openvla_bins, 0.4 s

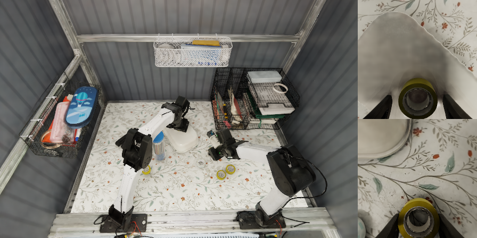R 193 183 973, -26 22 94, 85 -41 33, 47. L 0 49 1001, 11 35 93, 95 25 -20, 69. Camera 889, 0 -63 -77

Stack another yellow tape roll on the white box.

126 108 110 128 128 128 5 145 133 92 128 127 127 199
